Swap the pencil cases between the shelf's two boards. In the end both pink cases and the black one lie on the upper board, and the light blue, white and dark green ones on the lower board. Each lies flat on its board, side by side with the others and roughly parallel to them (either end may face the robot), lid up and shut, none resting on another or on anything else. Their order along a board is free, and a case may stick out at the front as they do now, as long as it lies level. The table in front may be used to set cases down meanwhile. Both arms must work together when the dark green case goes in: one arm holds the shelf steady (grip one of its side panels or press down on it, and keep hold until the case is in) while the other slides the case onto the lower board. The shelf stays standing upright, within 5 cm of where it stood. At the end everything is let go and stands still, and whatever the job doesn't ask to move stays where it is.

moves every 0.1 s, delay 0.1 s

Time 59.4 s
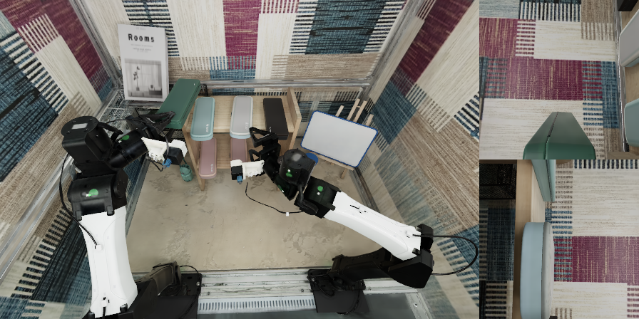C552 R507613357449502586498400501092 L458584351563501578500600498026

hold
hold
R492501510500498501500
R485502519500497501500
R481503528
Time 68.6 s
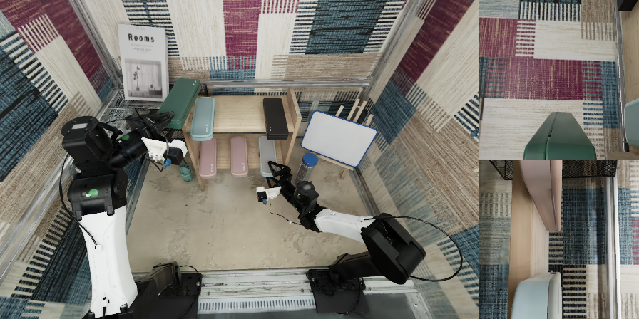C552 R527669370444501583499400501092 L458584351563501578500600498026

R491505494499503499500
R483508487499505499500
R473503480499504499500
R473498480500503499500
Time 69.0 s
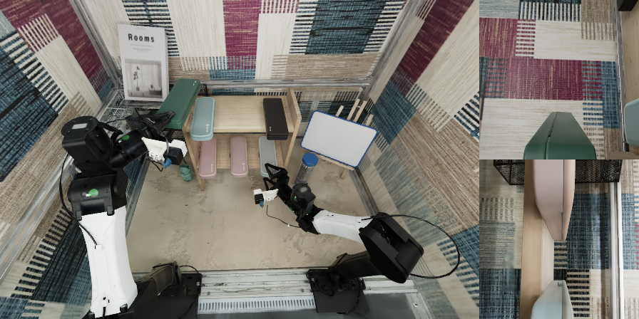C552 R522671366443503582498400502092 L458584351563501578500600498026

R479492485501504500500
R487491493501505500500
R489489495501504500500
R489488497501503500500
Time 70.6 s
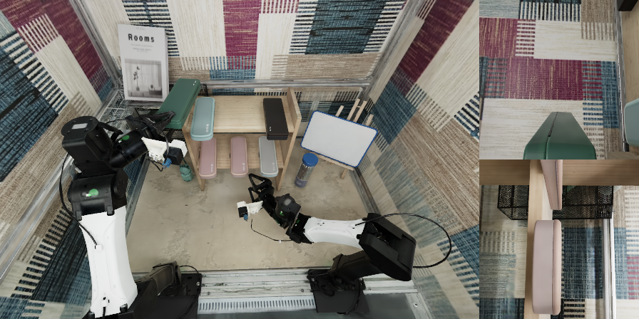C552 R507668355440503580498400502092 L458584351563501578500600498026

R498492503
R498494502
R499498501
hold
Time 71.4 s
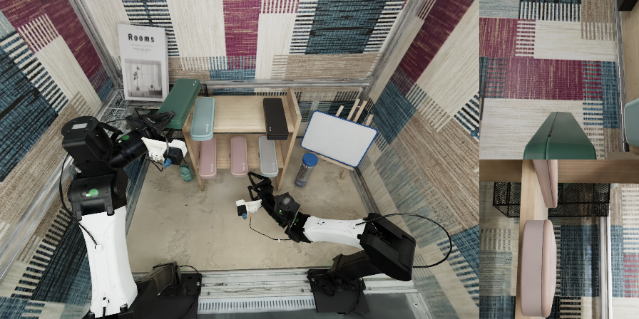C552 R507667355441502581498400501092 L458584351563501578500600498026

R493500508500499500500
R485501516
R480502523
R481503525
R489500517
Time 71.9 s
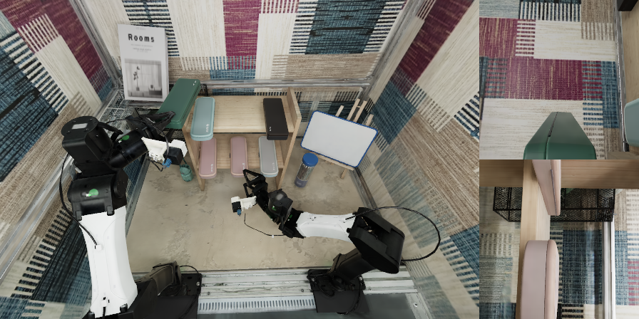C552 R502668360442503581497400502092 L458584351563501578500600498026

R491498514
R490497512501497502500
R492498511501497502500
R493500511
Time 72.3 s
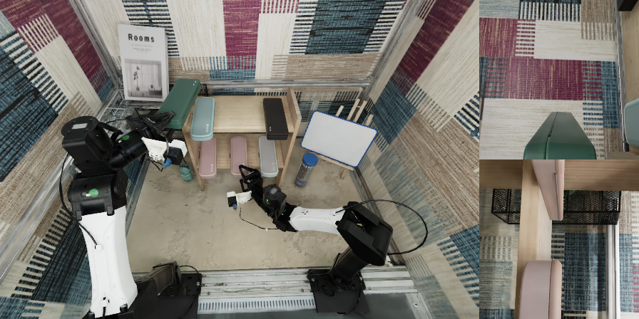C552 R498669365442503581497400502092 L458584351563501578500600498026

R494499509
R495497507501498502460
R497496504501498502460
R500496501501498502460
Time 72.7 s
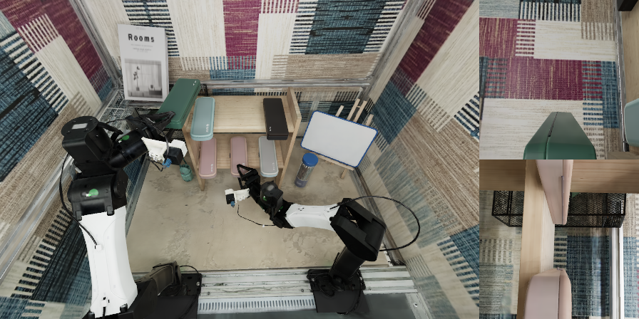C552 R496669368441504581496400502064 L458584351563501578500600498026

R500496501501498502460
R500497501501499502460
R500497501501499502475
R500497501500499501482
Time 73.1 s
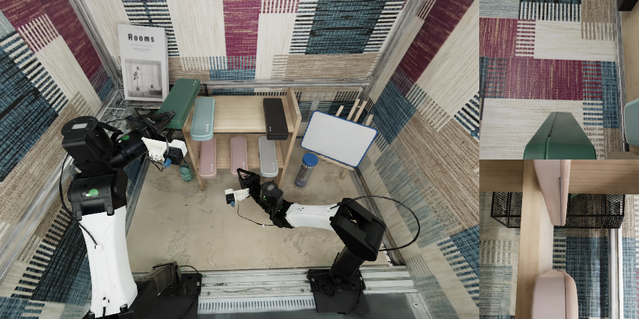C552 R496669368441503581496400502019 L458584351563501578500600498026

R500497501500499501482
R500497500500499501482
R500488500
R500479499
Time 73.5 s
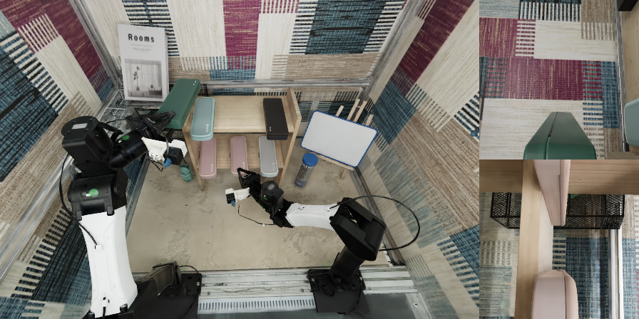C552 R496669368440503580497400502019 L458584351563501578500600498026

R500480499
R502482498
R503485497
R503487498
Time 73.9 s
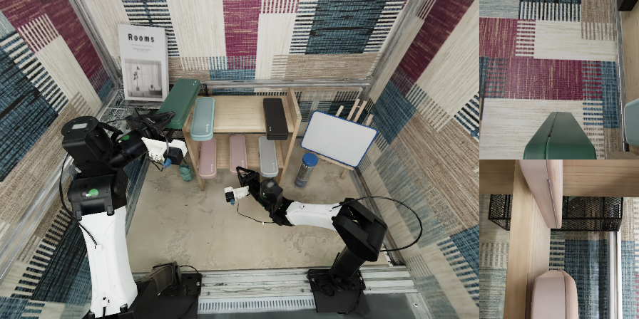C552 R496668369440505580496400503019 L458584351563501578500600498026

R503486498
R503486498502501503490
R501489499
R500496500
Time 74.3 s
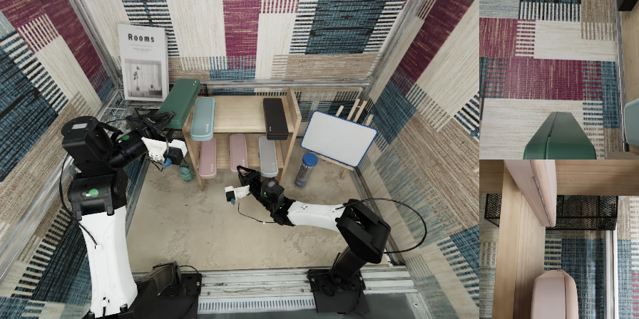C552 R496665368440504580497400502019 L458584351563501578500600498026

R500499501
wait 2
R503491489500503500490
R505483477500505499490
R504472459499505499490
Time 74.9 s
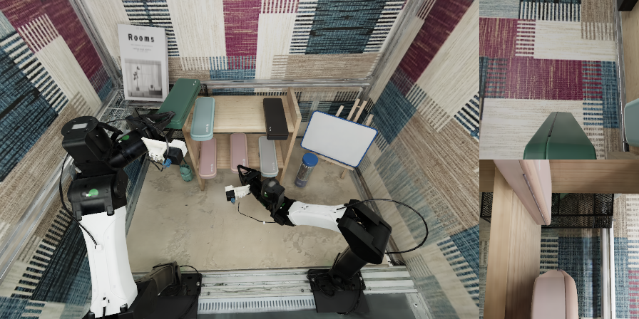C552 R496663368441503581498400501019 L458584351563501578500600498026

R503468447499503498490
R505473444498503496490
R506482446497504493490
R507486449496505491490
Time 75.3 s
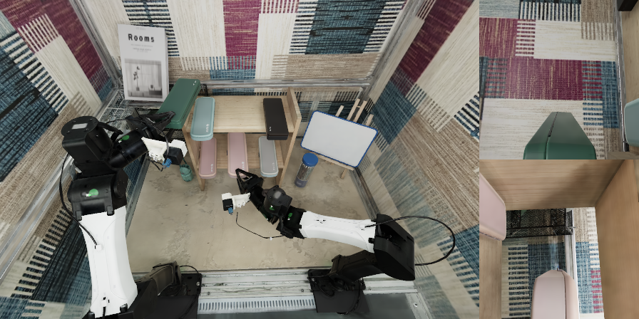C552 R495646349440496580504400498019 L458584351563501578500600498026

R506484449496504490490
R507476451497503491490
R508470452498503491490
R507464461499501491490
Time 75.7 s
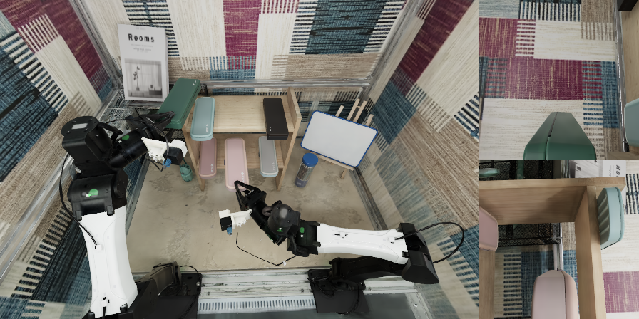C552 R495634330438498579503400500019 L458584351563501578500600498026

R505459470500499490490
R502457492500498490490
R499456507500497490490
R495474524500498489490
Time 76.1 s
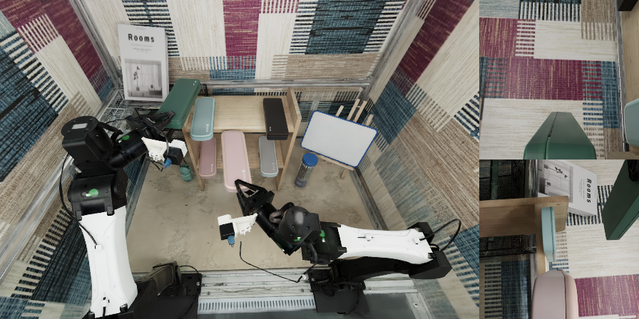C552 R497612321436495577507400500019 L458584351563501578500600498026

R489496534500498487490
R483516537499498485490
R479525524499496485490
R481522524499495489490
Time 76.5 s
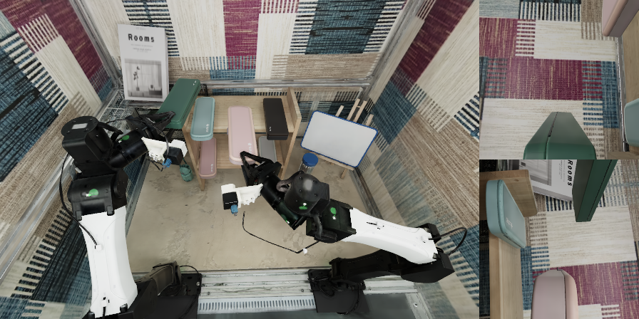C552 R499601333440495580506400499019 L458584351563501578500600498026

R486517529499496492490
R488512537499497494490
R489512532499498494490
R487518530499498494490
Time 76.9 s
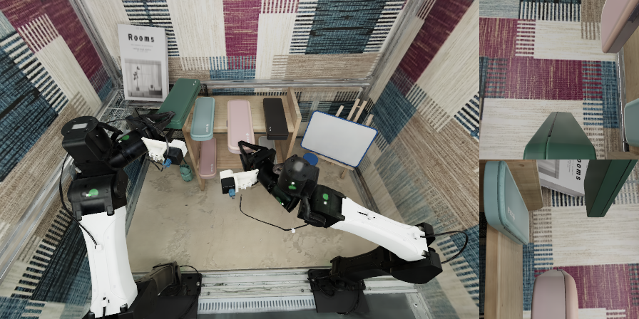C552 R498602344441497580503400499019 L458584351563501578500600498026

R487522532499498494490
R487524537499499495490
R490525542499500496490
R490525540499499497490
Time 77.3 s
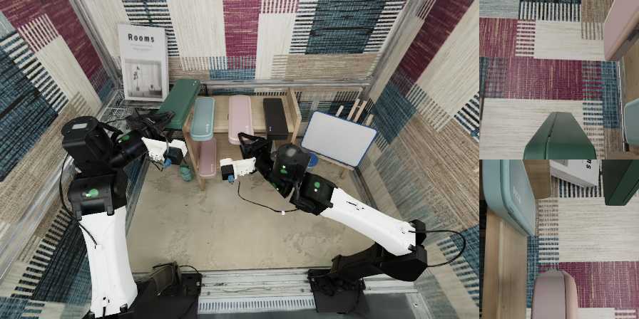C552 R498606355442500582500400500019 L458584351563501578500600498026

R489519527
R489519524500498499490
R490520524
R491522524499499499490
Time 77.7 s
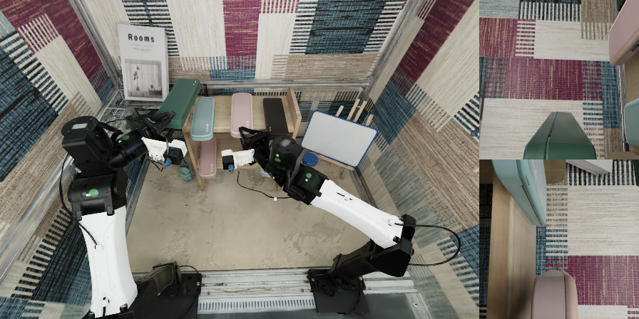C552 R498610365444500583499400500019 L458584351563501578500600498026

R492526524498500497490
R491525515498499497490
R490521508498498497490
R490518504498498497540
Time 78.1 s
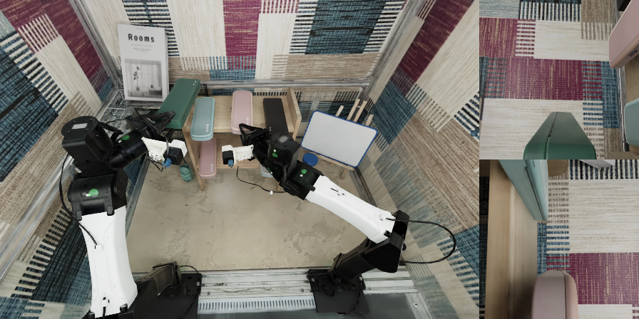C552 R499612370445500584500400500019 L458584351563501578500600498026

R491519504498498497540
R491520504497498496540
R491521504497498496536
R492521504497499496531
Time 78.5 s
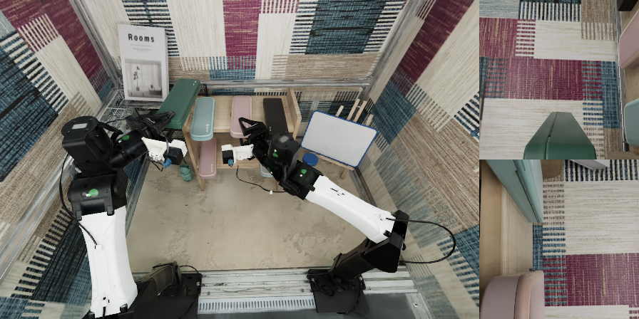C552 R498611370445498583501400499070 L458584351563501578500600498026

R494520504497499496515
R496514503498500497500
R499506501
hold
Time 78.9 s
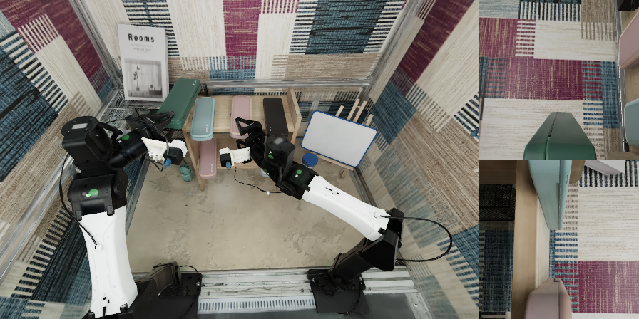C552 R496616371444502583498400501092 L458584351563501578500600498026

R490504492499501499500
R479507485499502499500
R469503478
R466498476500500499500
R473488480
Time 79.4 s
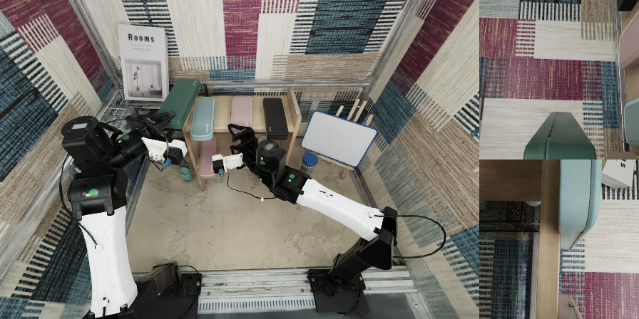C552 R488620366442504581496400503092 L458584351563501578500600498026

R486482487501503502500
R491481490502503502500
R492486490
R491490491501501500500
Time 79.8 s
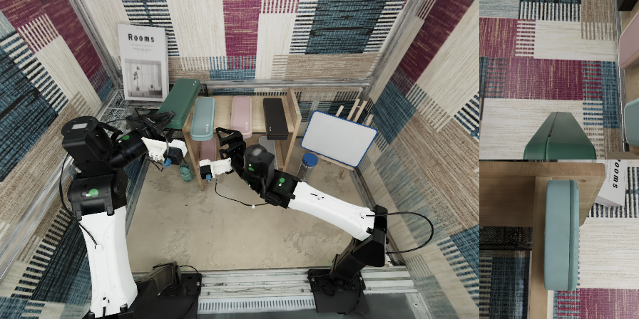C552 R481617361441503581497400502092 L458584351563501578500600498026

R491492492
R493491493
R495491493500501500500
R495491493
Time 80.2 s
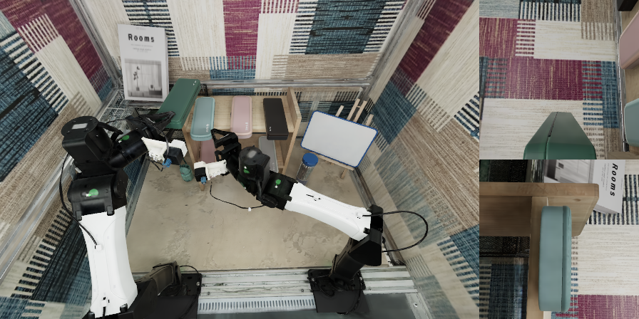C552 R478616359440503580497400501092 L458584351563501578500600498026

R495491493501500500500
R495491494
R497493495
R499492497
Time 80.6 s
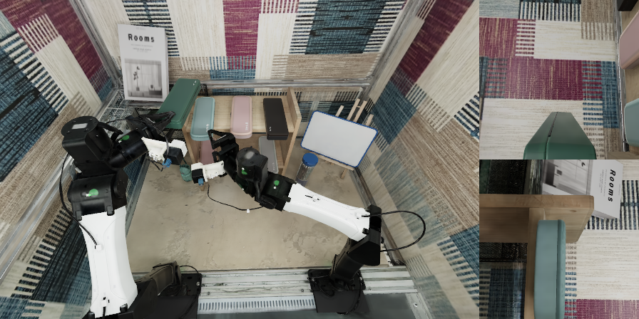C552 R476615357439503579498400501092 L458584351563501578500600498026

R500493498
R501493498
R501493498
R501492498
R500494498
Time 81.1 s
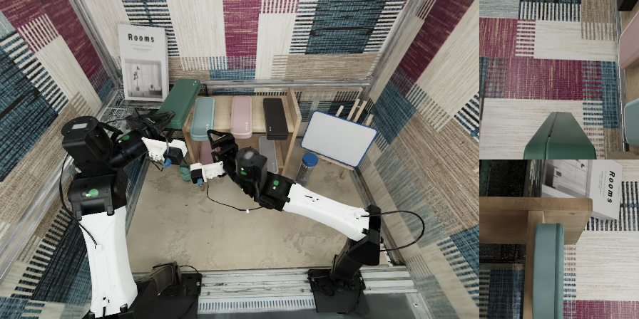C552 R476615357439502579498400501092 L458584351563501578500600498026

R500497499
hold
hold
hold
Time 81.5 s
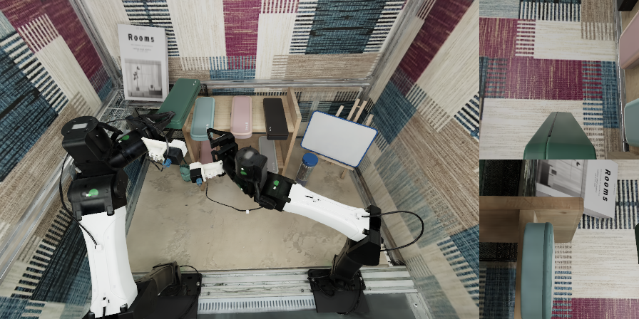C552 R476613357440502580498400500092 L458584351563501578500600498026

hold
hold
hold
R492499509
R484500518499498500500
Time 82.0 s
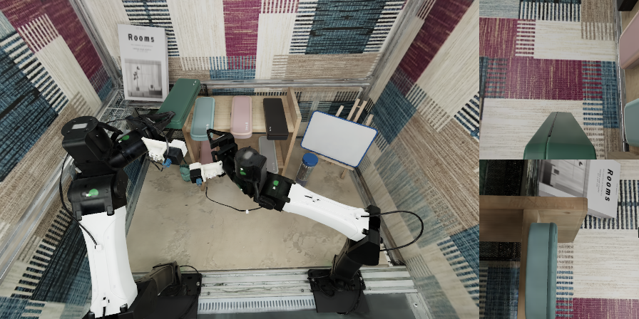C552 R476614357440502580497400501092 L458584351563501578500600498026

R479503527
R479509529
R487510521
R488507516499498499500
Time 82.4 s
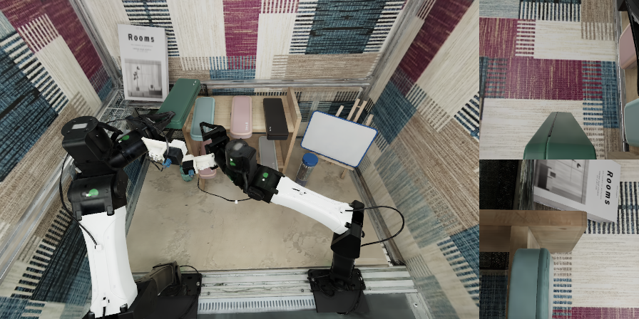C552 R469614364441502580497400500092 L458584351563501578500600498026

R489504514
R491500512
R491503511
R493505512
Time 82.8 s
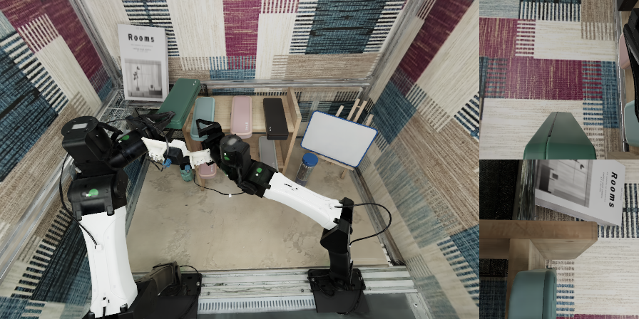C552 R466614368440502580497400500092 L458584351563501578500600498026

R495504510
R497504506499499500460
R498505503499499500460
R498503501500499500460
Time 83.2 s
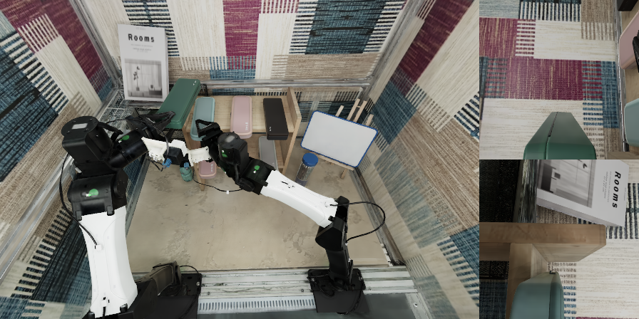C552 R465615371441502580497400501064 L458584351563501578500600498026

R499502502500499500460
R499503502500499500460
R499502502500499500475
R499502501500499500482
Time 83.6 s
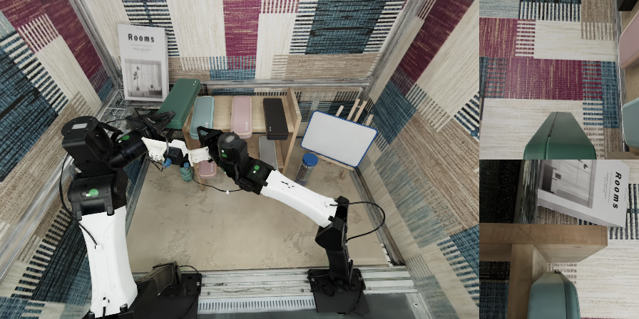C552 R465615371440502580497400501019 L458584351563501578500600498026

R499501501500499501482
R499500500500499501482
R499491500
R500482500
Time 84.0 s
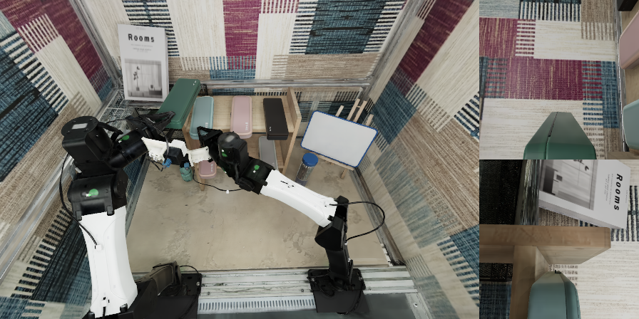C552 R465615371440503580497400501019 L458584351563501578500600498026

R500483500
R503486499
R503494499
R503496499
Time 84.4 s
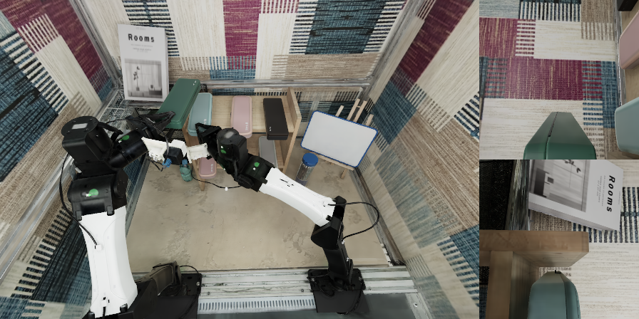C552 R464612371439502579497400500019 L458584351563501578500600498026

R503495499
R503493499
R503493499
R502493499
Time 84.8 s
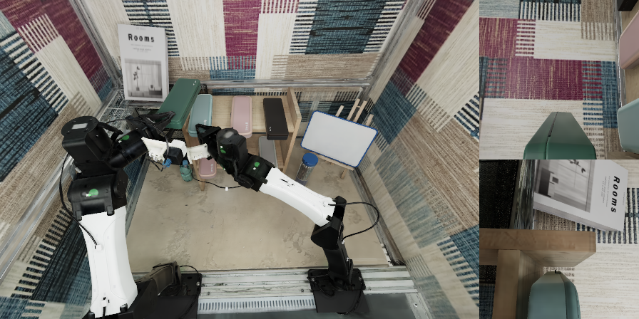C552 R464612371439503579496400501019 L458584351563501578500600498026

R501496499
R501497500
hold
hold
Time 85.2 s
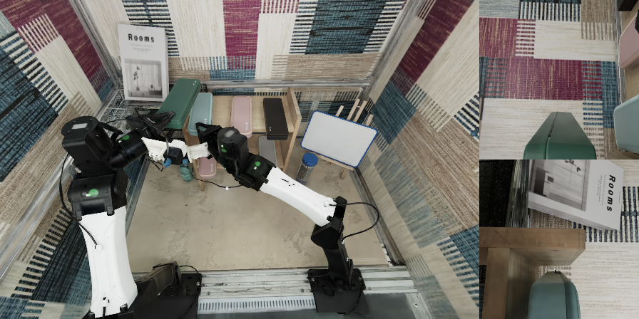C552 R464611371439502579497400501019 L458584351563501578500600498026

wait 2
R508495488500499500490
R516490476501498500490
R519489473501497500490
R525478464502497503490
R526475457503496504490
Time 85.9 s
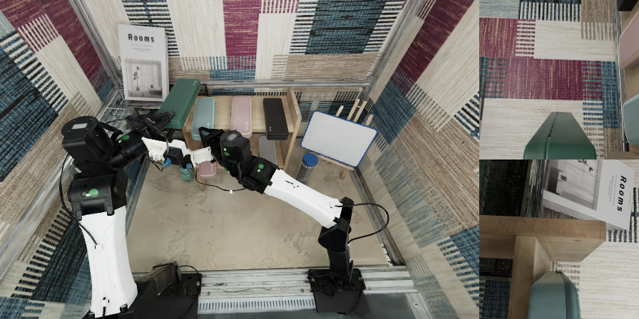C552 R468614368439506579494400503019 L458584351563501578500600498026

R526479452502496504490
R521482464502498504490
R518484465502499504490
R517488464502500503490
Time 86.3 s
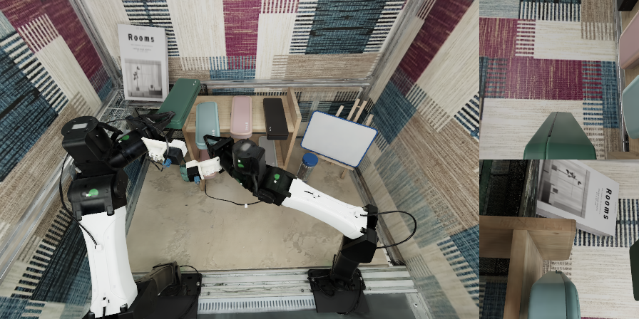C552 R473609355434505575495400502019 L458584351563501578500600498026

R517494457
R515491465
R515490466502501504490
R515492466502501504490
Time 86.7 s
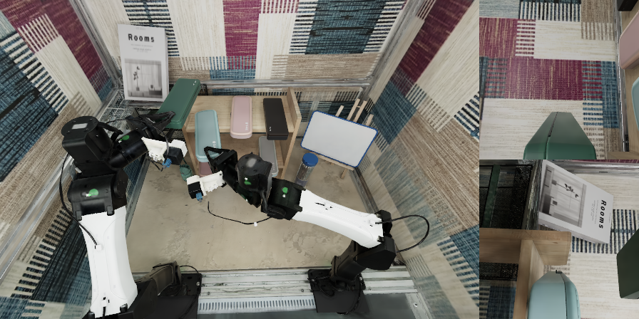C552 R475609343432505573495400502019 L458584351563501578500600498026

R514497460501501503490
R511495466501501503490
R511503471501501504490
R511514476501501505490
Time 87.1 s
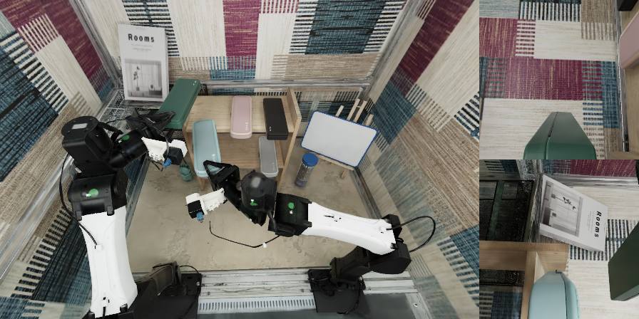C552 R475610330429504571495400501019 L458584351563501578500600498026

R510524472501500504490
R508515477501500505490
R508514487501500506490
R512517499501501507490
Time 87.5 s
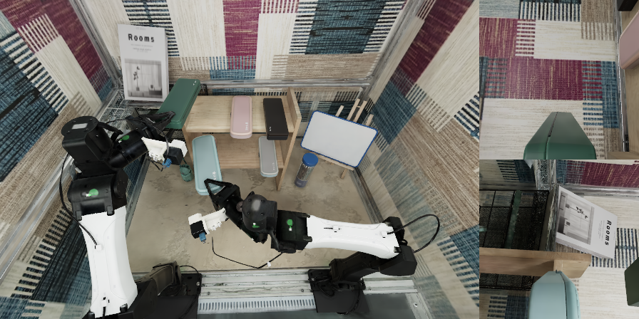C552 R475620322428506569493400501019 L458584351563501578500600498026

R514527503501502506490
R512519502501501506490
R512515511501502506490
R514512519501503507490
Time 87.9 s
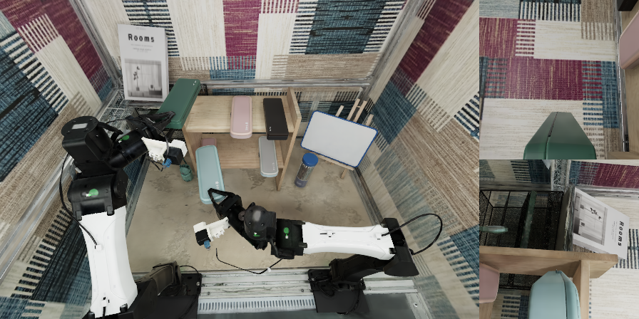C552 R476632322428506569492400501019 L458584351563501578500600498026

R516517525501503507490
R513513518501501506490
R512511518502500506490
R512510520502500506490
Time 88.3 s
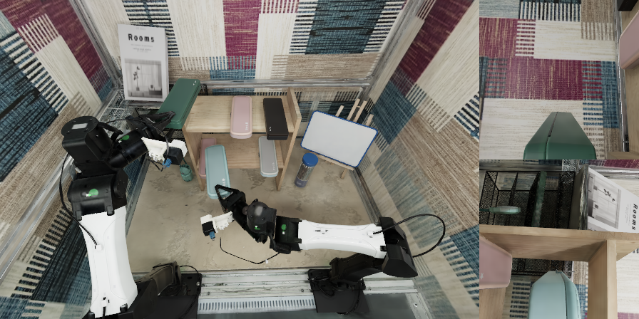C552 R480640331432506573493400501019 L458584351563501578500600498026

R513516525502501505490
R511513521501501504490
R510515520501501504490
R508520522501501503490
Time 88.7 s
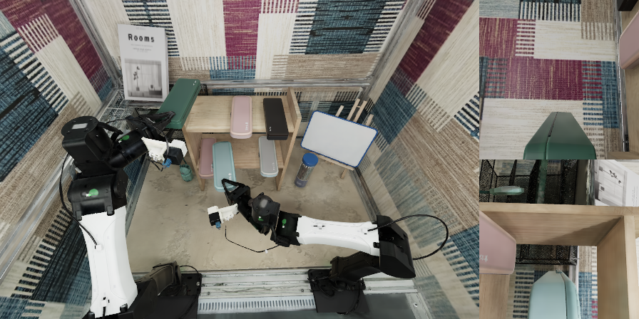C552 R484644340435503576496400501019 L458584351563501578500600498026

R509528527
R507526522501501501490
R509525522501501501490
R509522522501501502490
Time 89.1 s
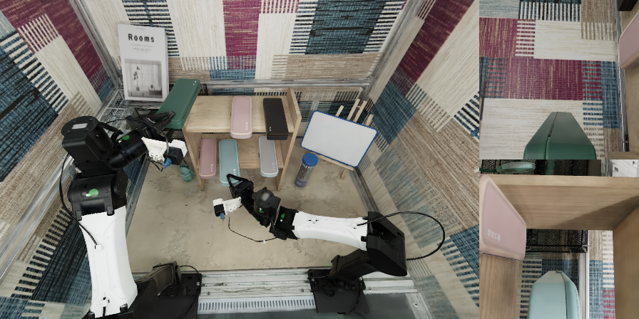C552 R488652350438504578496400502019 L458584351563501578500600498026

R511524526501501502490
R509519518
R510521518501501501490
R510521519502501502490
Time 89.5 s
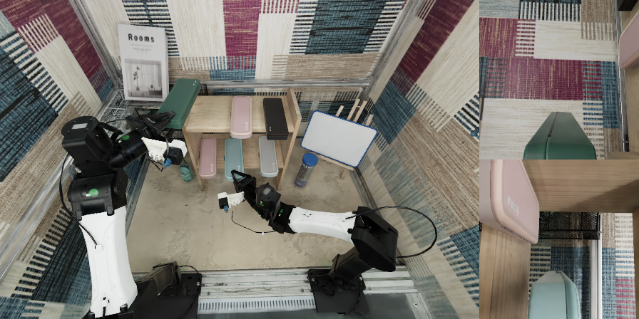C552 R492658359441504581496400502019 L458584351563501578500600498026

R508520517
R511523519501501501490
R512521518501501501490
R510516515501501501490
